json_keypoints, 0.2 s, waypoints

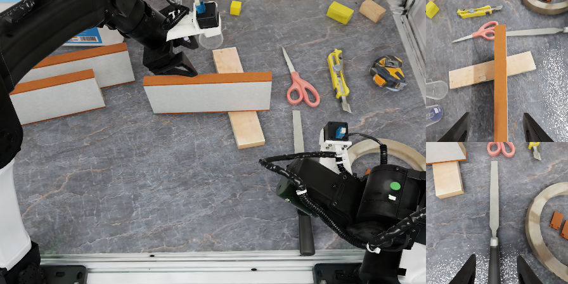R 156 -208 106, 62 -5 -78, -7 -100 0, 44. L 376 18 183, 10 -62 -78, -99 3 -14, 59. Camera -119 -8 727, 50 -2 -87, -1 -100 2
{"right": {"points": [81.0, -203.1, 199.3, 158.2, -176.6, 105.7, 153.5, -240.4, 105.6]}, "left": {"points": [364.8, 92.9, 276.1, 337.4, 19.2, 177.2, 415.3, 17.1, 188.5]}}

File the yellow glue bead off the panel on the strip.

{"done": true}
